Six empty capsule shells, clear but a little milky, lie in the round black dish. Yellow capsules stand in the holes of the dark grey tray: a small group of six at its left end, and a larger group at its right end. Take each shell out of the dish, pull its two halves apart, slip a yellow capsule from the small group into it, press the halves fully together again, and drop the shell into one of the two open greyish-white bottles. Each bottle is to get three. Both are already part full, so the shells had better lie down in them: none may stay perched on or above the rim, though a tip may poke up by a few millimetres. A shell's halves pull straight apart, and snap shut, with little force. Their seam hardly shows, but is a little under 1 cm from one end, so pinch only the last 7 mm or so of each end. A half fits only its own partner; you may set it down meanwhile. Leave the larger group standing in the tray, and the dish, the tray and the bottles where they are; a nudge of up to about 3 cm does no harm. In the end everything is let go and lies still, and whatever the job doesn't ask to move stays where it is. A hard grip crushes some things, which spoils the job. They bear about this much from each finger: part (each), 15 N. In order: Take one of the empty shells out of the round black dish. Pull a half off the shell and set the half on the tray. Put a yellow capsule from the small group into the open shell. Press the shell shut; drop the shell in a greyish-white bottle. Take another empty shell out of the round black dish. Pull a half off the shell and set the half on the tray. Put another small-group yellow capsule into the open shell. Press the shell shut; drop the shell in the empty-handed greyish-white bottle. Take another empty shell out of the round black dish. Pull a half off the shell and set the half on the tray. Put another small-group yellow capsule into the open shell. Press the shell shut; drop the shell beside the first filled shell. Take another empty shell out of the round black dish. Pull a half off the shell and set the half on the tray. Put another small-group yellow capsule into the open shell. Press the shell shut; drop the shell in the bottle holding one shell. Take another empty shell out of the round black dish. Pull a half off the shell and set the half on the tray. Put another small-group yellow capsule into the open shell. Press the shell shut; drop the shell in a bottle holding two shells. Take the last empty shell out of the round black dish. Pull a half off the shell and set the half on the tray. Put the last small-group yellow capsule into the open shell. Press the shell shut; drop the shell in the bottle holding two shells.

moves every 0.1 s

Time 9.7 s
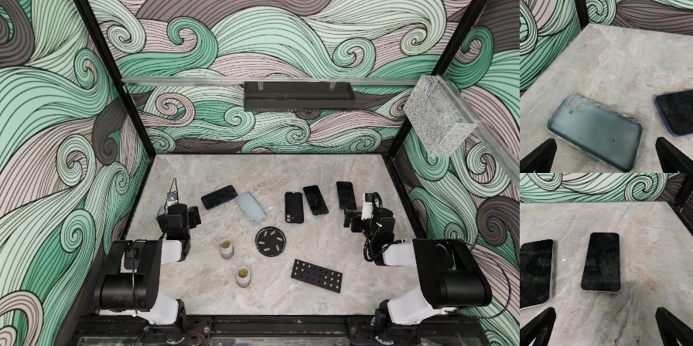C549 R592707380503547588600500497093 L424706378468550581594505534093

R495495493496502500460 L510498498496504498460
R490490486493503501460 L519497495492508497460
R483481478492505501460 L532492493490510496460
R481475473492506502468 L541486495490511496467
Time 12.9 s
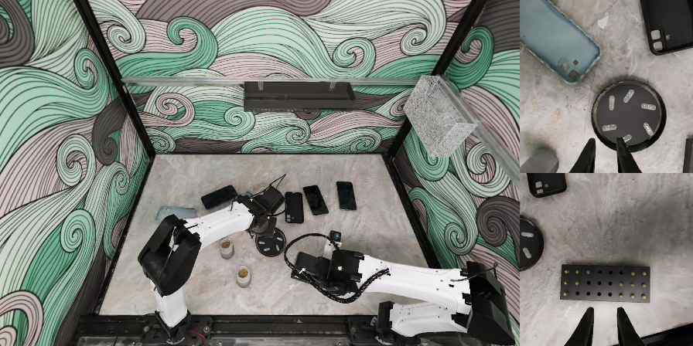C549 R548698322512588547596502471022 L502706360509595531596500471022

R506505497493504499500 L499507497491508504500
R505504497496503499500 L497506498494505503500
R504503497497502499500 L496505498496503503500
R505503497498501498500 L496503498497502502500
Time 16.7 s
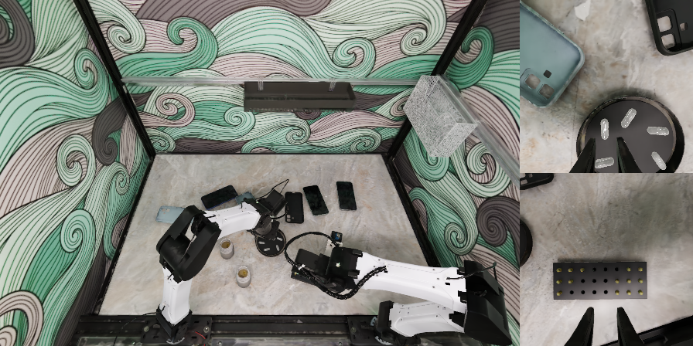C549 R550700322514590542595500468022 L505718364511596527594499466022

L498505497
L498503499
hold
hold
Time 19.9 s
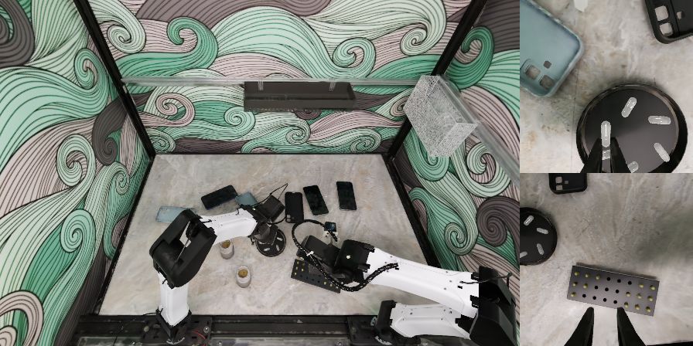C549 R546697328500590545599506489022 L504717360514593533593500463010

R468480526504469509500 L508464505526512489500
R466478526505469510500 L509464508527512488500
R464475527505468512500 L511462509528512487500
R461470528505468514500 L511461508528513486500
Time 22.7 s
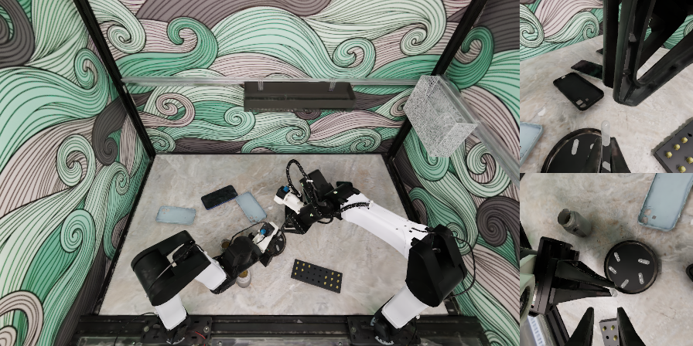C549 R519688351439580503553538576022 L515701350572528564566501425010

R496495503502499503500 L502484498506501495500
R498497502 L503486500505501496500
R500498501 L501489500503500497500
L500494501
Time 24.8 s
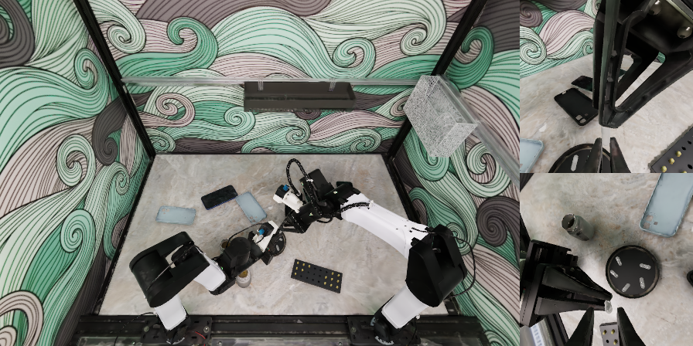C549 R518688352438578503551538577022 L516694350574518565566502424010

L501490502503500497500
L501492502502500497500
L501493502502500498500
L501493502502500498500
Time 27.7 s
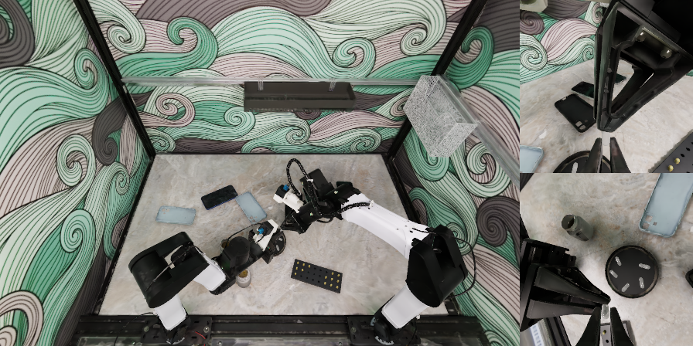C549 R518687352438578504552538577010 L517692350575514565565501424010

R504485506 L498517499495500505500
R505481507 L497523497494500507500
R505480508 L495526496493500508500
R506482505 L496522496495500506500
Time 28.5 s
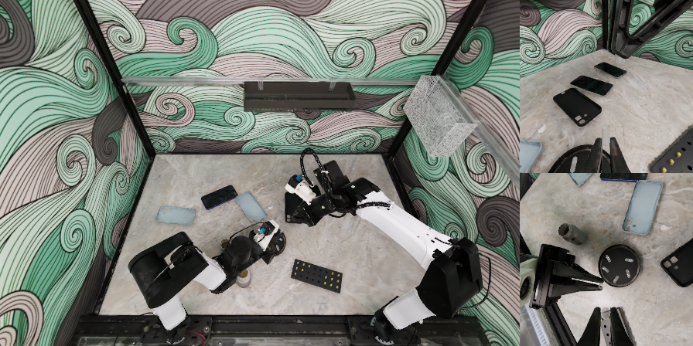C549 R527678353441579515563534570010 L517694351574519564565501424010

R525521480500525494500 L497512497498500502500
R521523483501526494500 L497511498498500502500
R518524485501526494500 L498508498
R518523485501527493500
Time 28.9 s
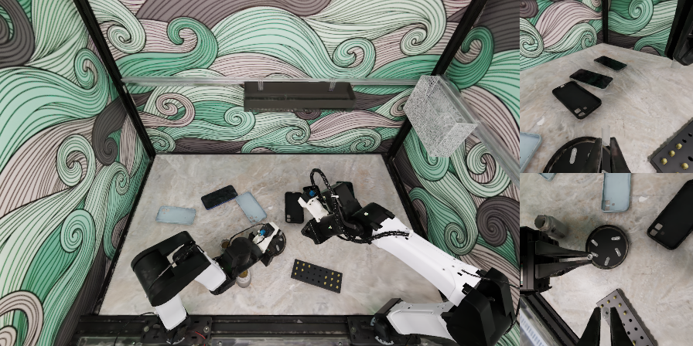C549 R534683345450582526577529557009 L516698350574523564565501424010

R519523486501528493500
R520524486501529493500
R521526486501530493500 L500498501
R522527486501531493500 L500498501
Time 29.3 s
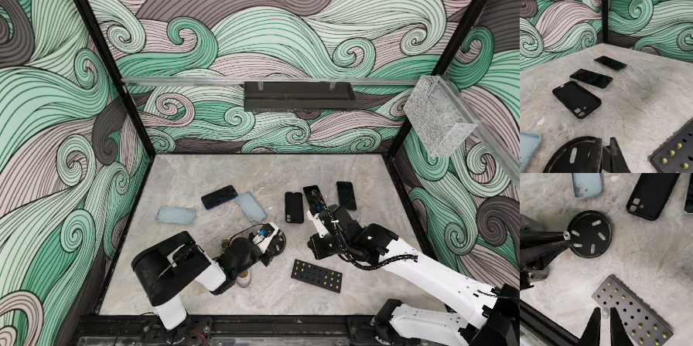C549 R539689337463585537590523537009 L516698350574522564565501424010

R521528487501531493500 L500498500
R522529488500531493500
R523531489500532493500
R524534489499532492500
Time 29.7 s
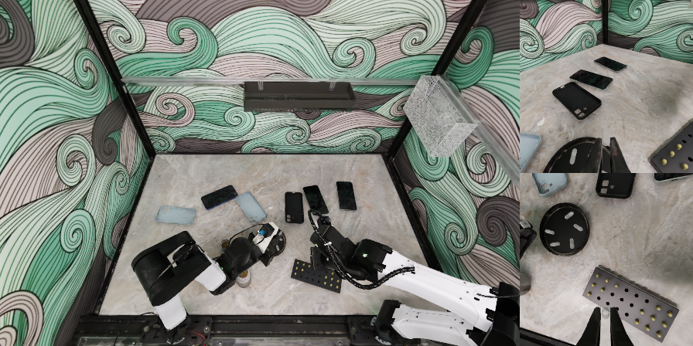C549 R543697331479587545598518511009 L516697350574522564565501424010

R521538492499532491500
R519542495498531490500
R516543498498530490500
R514538500499528492500
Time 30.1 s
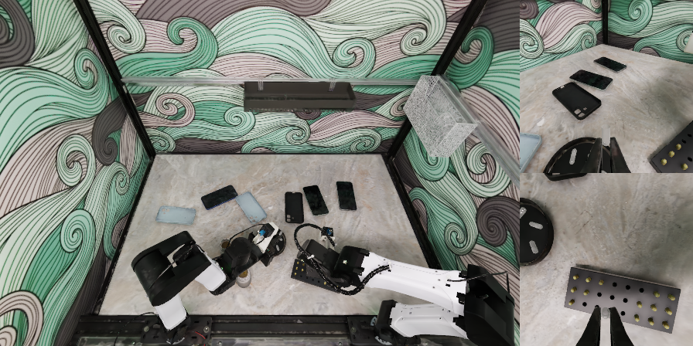C549 R545708328498590543598510483009 L516697350574522564565501424010

R510530502500523494500
R509524502502516496500
R507520502503509496500
R507519501503505496500
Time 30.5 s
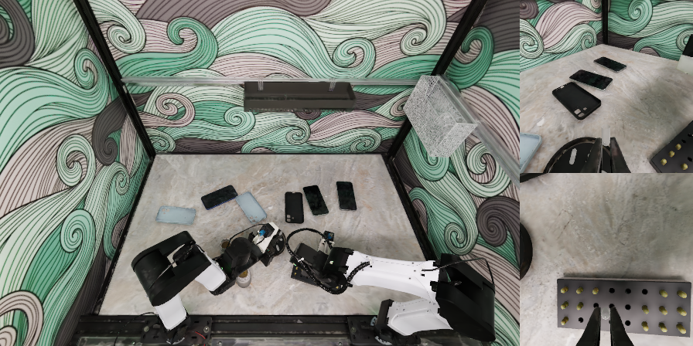C549 R545714329505590542595510469009 L516697350574522564565501424010

R511519500501503494500
R513518498500502492500
R513517498500501491500
R514517497499501490500
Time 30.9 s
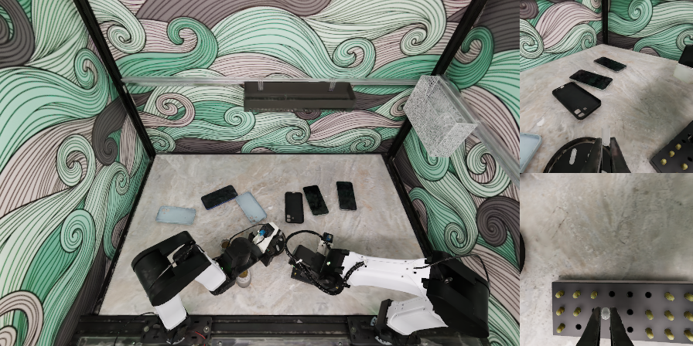C549 R545717329506591542594509468009 L516697350574522564565501424010

R515516497499501490500
R515514497499501490500
R515513497500501491500
R514511497500501491500
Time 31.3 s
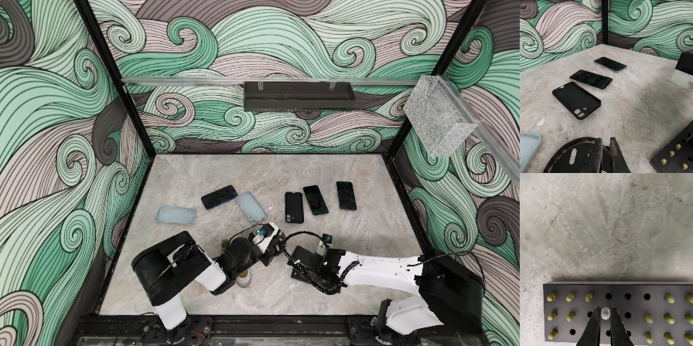C549 R546718329508591541594506468009 L516697350574522564565501424010

R514510498500501492500
R514509497500500492500
R514509498500500492500
R513509497500500492500
R513509497500500492500
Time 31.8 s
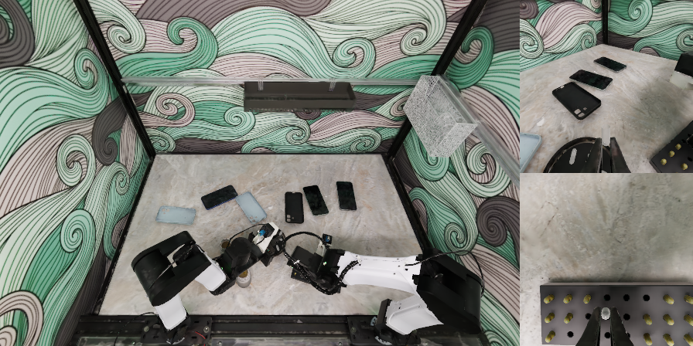C549 R546719329509591541594505467009 L516697350574522564565501424010

R512507497500500493500
R509504498501500495500
R506502499
R504501499
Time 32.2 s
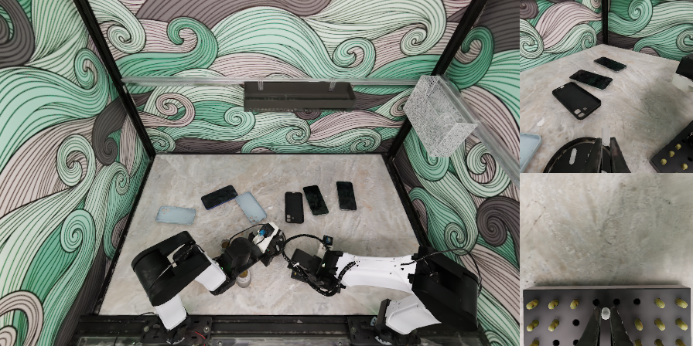C549 R549721328514590541595500468009 L516697350574522564565501424010

R502501499
hold
hold
hold
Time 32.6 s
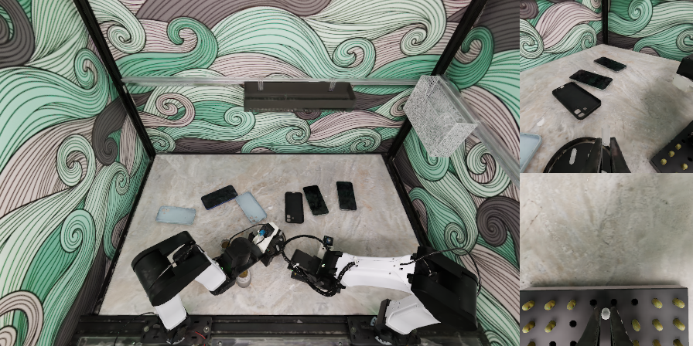C549 R549721328515590541595499467009 L516697350574522564565501424010

hold
R500500500499500500506
R500500500499500500506
hold
hold
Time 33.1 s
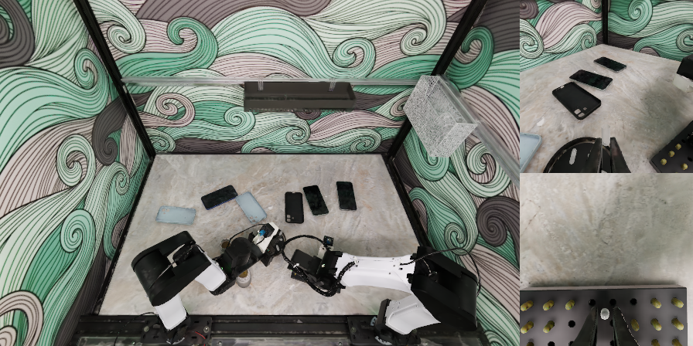C549 R550721328515590541594499467015 L516697350574522564565501424010

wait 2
R497495501501500503500
R495491501502499505500
R493487502503499506500
R492483503503499507500
R488484506502500505500
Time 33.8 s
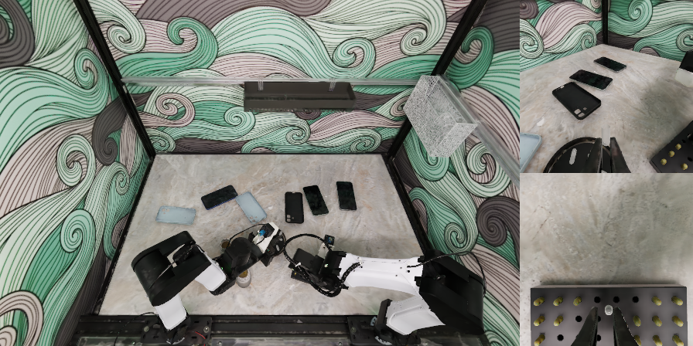C549 R549719329512590543594503467015 L516697350574522564565501424010

R485484509501500504500
R478487512501499503500
R478493513
R485498509
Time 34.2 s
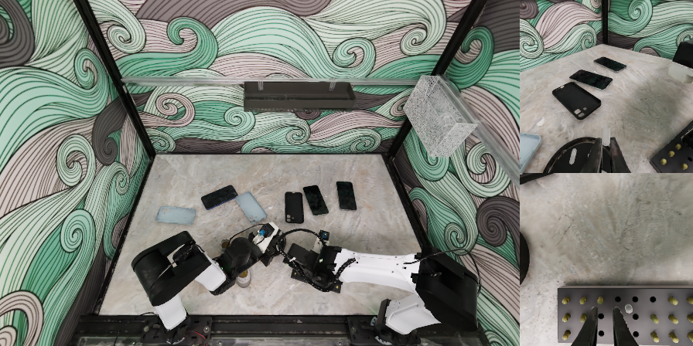C549 R544716331511589544594505467015 L516697350574522564565501424010

R489503507
R491505506
R491505506
R492505505500499502500
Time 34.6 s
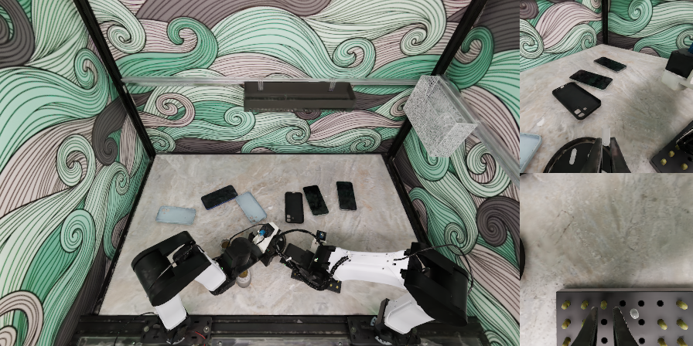C549 R543718332512590543595503468015 L516697350574522564565501424010

R494504504499499501500
R496504503
R496505502499500500500
R496505502499500500500
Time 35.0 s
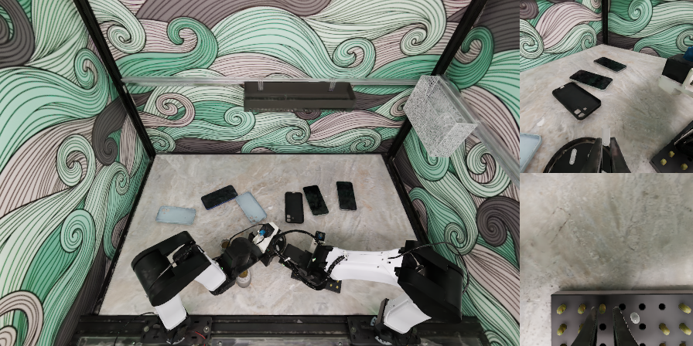C549 R543720332515590542595500468015 L516697350574522564565501424010

R496505502
R496503502499499501500
R495500503
R495500503
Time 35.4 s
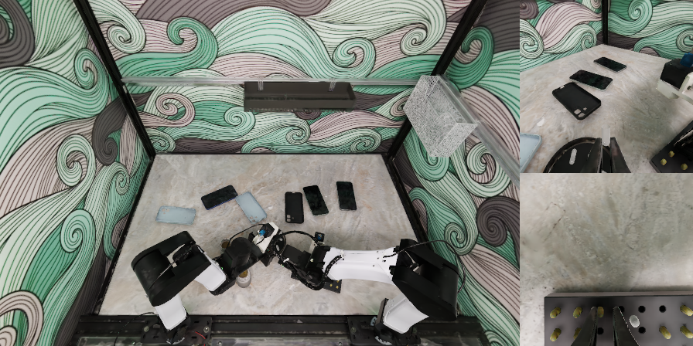C549 R544721332516590541595498468015 L516697350574522564565501424010

R495499503
R495499502
R495499503
R495499503
R495499502
R495499501
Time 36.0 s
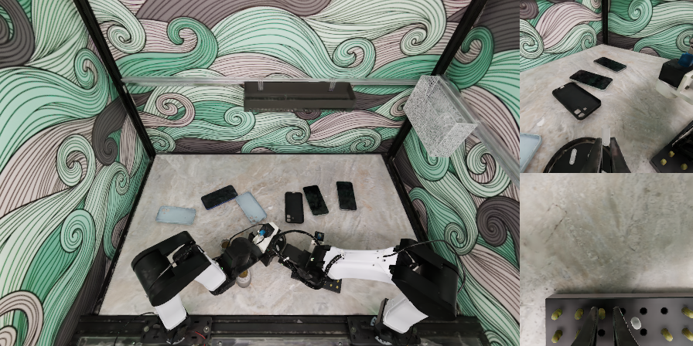C549 R543721332515590541595498468015 L516697350574522564565501424010

R496499501
R497500500
hold
hold
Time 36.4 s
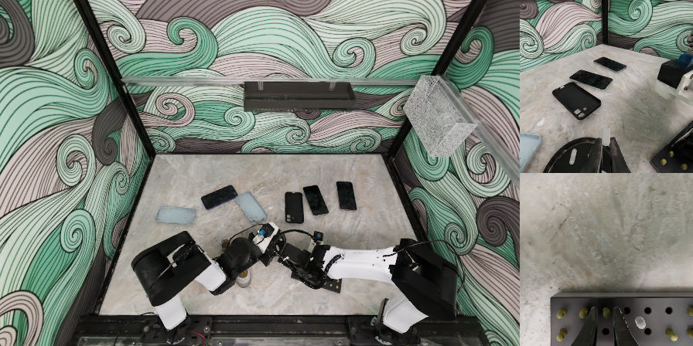C549 R542721332514590541595499469015 L516697350574522564565501424010

hold
hold
R500499500500501500491
R500499500500501500491
hold
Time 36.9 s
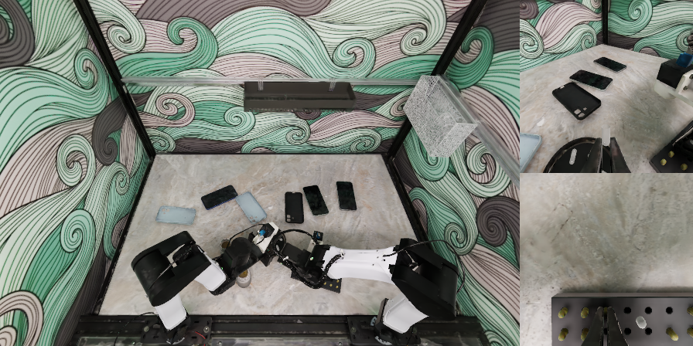C549 R542721332514590541595500469004 L516697350574522564565501424010

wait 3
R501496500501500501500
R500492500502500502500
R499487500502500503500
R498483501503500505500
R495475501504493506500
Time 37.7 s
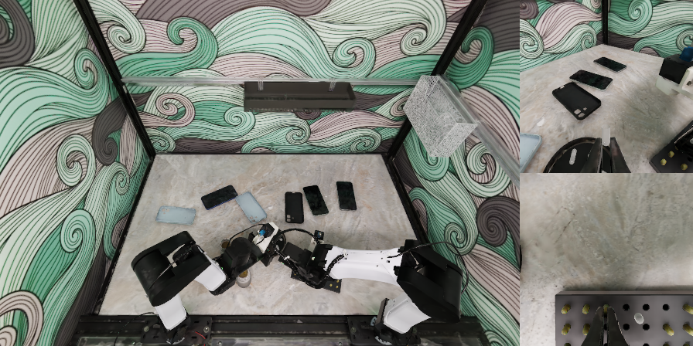C549 R542719333512590542595502469004 L516697350574522564565501424010

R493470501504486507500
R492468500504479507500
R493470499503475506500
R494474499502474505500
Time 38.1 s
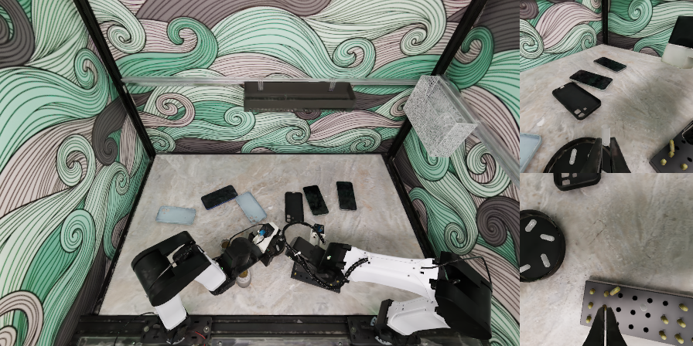C549 R539708333496588547598512485002 L516697350574522564565501424010

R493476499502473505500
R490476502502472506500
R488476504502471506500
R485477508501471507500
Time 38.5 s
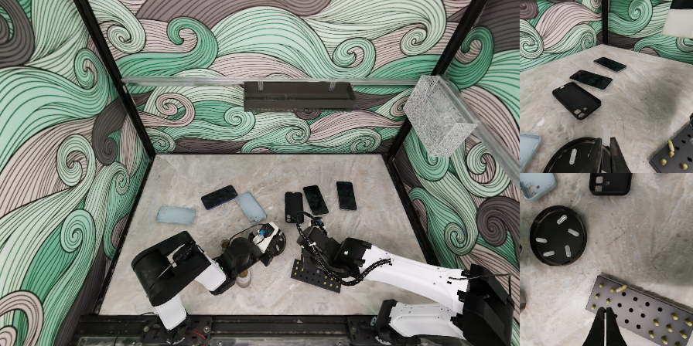C549 R538702334483588544599517504002 L516697350574522564565501424010

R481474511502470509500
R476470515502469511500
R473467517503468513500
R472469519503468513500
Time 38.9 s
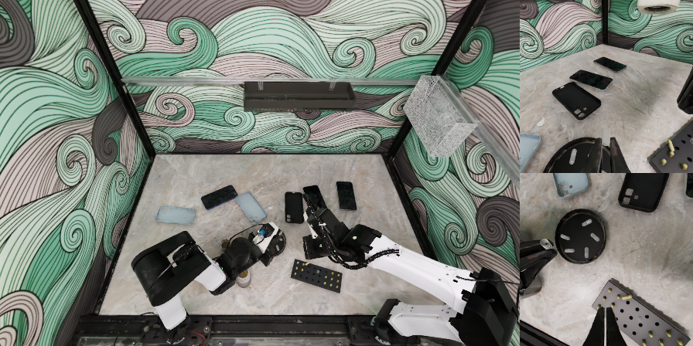C549 R536695340467587536593524528002 L516697350574522564565501424010

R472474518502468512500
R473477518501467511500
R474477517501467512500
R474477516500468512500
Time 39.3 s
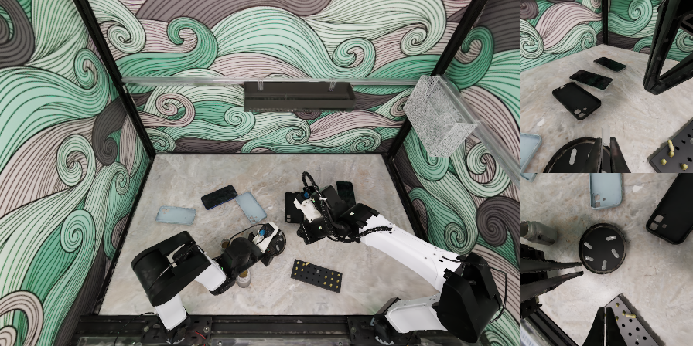C549 R530690348452585524581532549002 L516697350574522564565501424010

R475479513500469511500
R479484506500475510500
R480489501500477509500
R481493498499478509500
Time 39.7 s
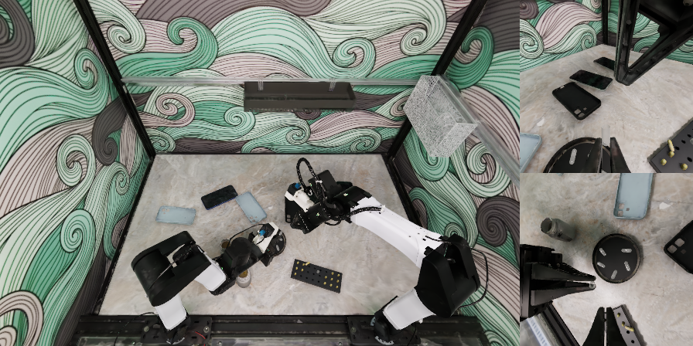C549 R526687353445582512569537562002 L516697350574522564565501424010

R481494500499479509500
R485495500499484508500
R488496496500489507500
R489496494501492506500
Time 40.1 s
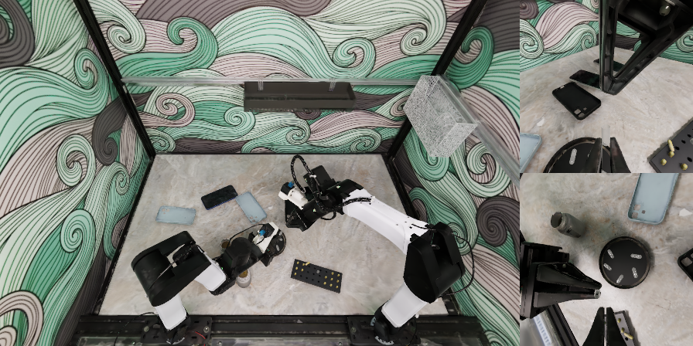C549 R522688354441581502558541570002 L516697350574522564565501424010

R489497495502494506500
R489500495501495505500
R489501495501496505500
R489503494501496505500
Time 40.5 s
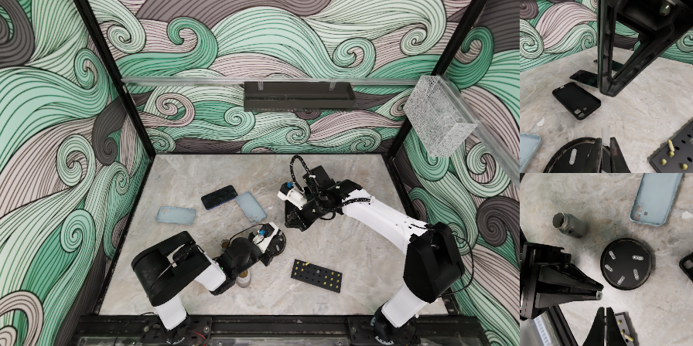C549 R522688353441580502557541571002 L516697350574522564565501424010

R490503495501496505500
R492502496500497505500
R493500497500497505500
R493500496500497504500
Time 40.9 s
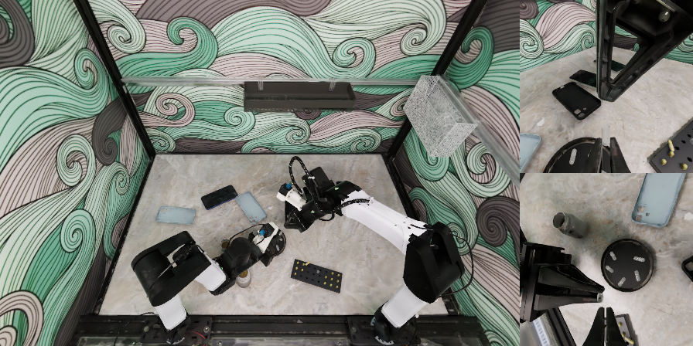C549 R521689353440580502557541572002 L516697350574522564565501424010

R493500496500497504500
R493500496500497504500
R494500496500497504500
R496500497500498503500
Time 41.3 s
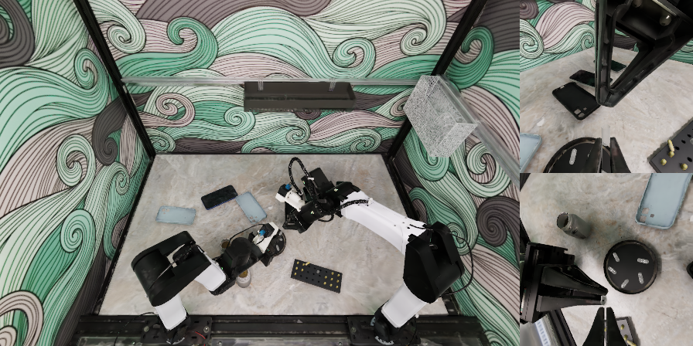C549 R520689352438579501555542572002 L516697350574522564565501424010

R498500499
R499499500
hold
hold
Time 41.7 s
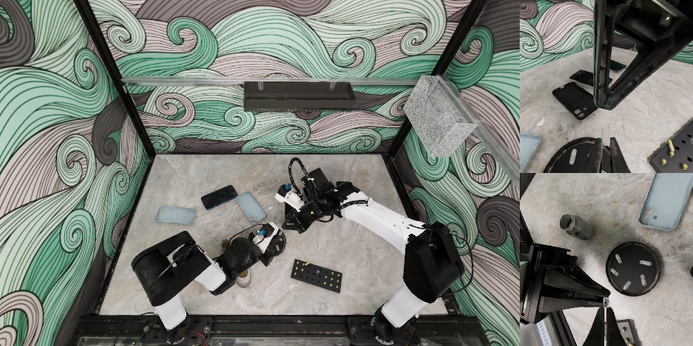C549 R519689352437578500553543573002 L516697350574522564565501424010

hold
hold
R502495503501500500514
R504490505501501500514
R510489505500507497508
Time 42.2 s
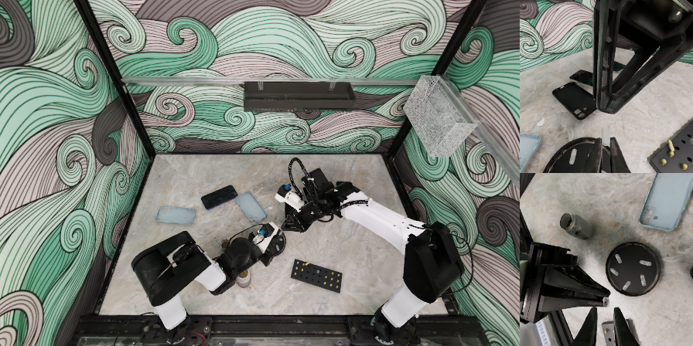C549 R519689352437578500553543573016 L516697350574522564565501424010

R515487505499513494500
R519489504499519491500
R523489503499523489500
R524494500499525488500
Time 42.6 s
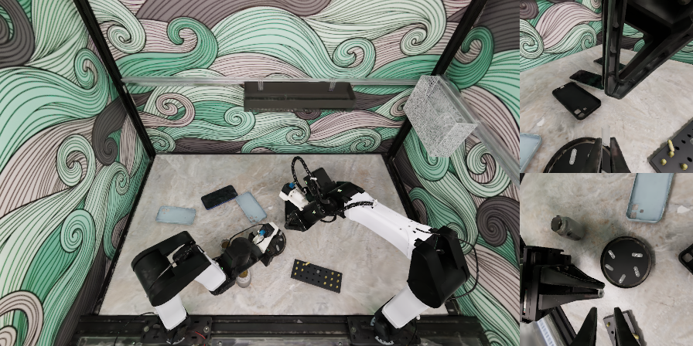C549 R523687353442581506565541565016 L516697350574522564565501424010

R525502496497525487500
R523510493495526487500
R523511493494527487500
R522510494494527488500
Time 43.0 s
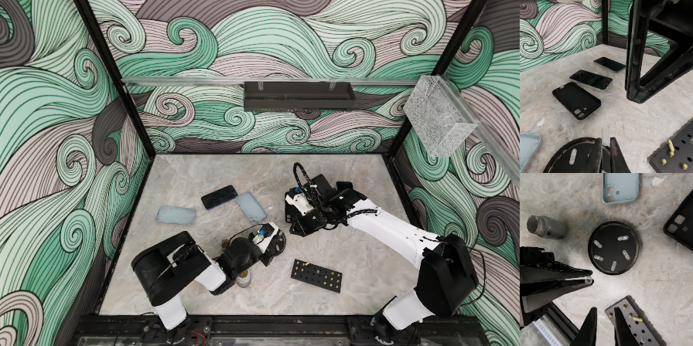C549 R527691349453588511580537548016 L516697350574522564565501424010

R522508494495528488500
R522508494494528489500
R522508493494528489500
R522509494493528489500
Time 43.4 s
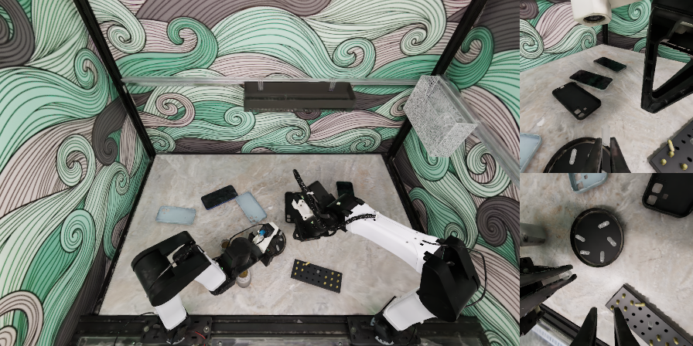C549 R530695346464592513591532526016 L516697350574522564565501424010

R521509493493528490500
R521510492492528490500
R522512491492528490500
R521512491491528491500
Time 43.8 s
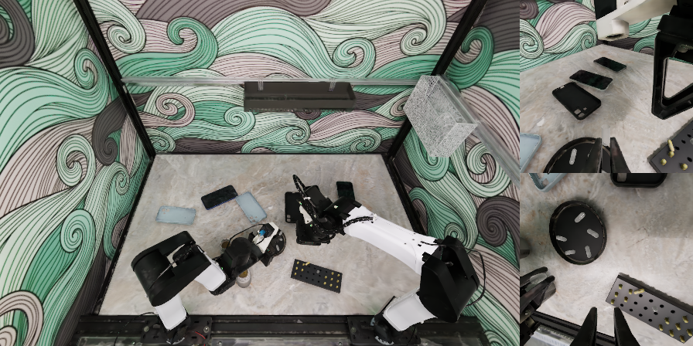C549 R533698343473595512596527502016 L516697350574522564565501424010

R521514491490528491500
R521515491489528491500
R520517491489528492500
R520519491488528492500
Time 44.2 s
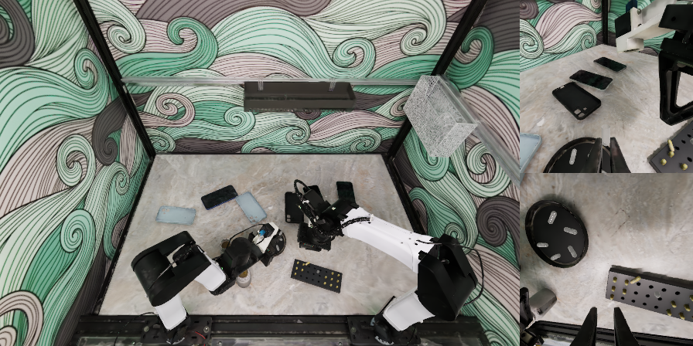C549 R536701340478597506595523477016 L516697350574522564565501424010

R520519491488528493500
R519519492488528494500
R519520492487528494500
R516521494487528496500
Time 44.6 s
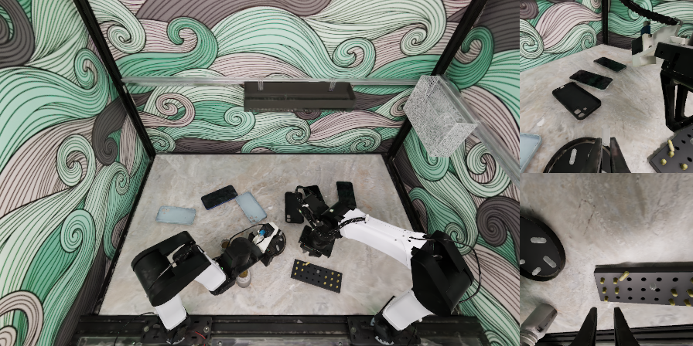C549 R539707337481598500587516453016 L516697350574522564565501424010

R513521496487528497500
R510520498488527499500
R507518500489526500500
R506514500491521500500
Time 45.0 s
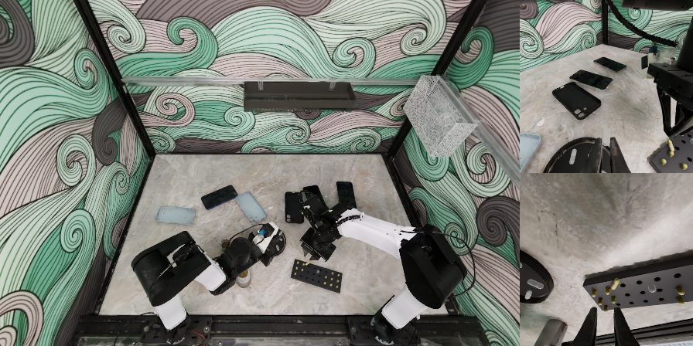C549 R540713337479598492574510433016 L516697350574522564565501424010

R505512500492519499500
R505511500493517499500
R506512500493516499500
R508512499493516499500
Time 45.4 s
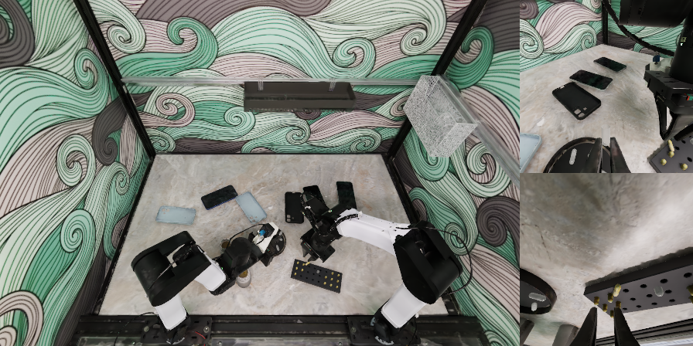C549 R540716337475596490564508423016 L516697350574522564565501424010

R508511499495512498500
R507509499496509498500
R506507499497506497500
R507505499498505497500
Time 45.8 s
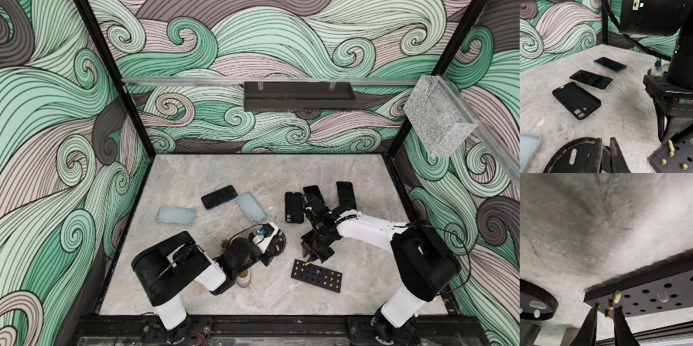C549 R540718337473596489559507420016 L516697350574522564565501424010

R508504499498504496500
R509503498498504496500
R509503498498504496500
R509503498498503496500
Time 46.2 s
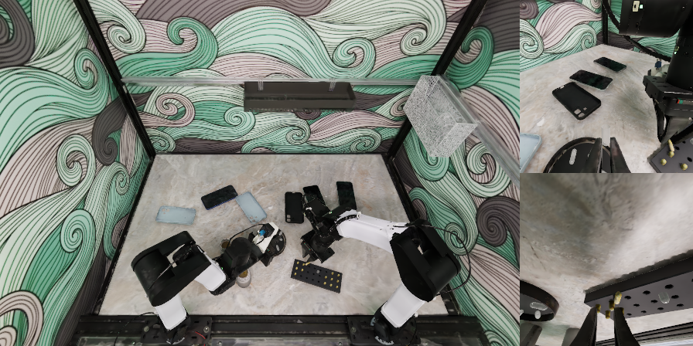C549 R540718337473596489558507419016 L516697350574522564565501424010

R508503498498503496500
R507502498498502496500
R506502499499501497500
R505501499
